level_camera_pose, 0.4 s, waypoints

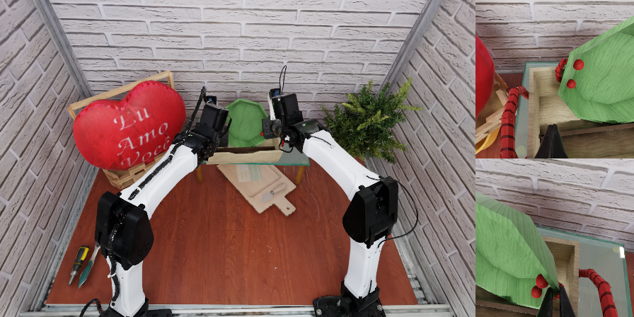R 139 627 672, -14 60 79, 98 -5 21, 7. L -56 623 626, 3 56 83, 100 -2 -2, 0. Camera 883, 3 77 63, 100 -4 0
R535657418486560579598495521007 L486656407503556583600498498000

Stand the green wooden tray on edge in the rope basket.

R537659414488562577599500516001 L485660409502559581600499498000
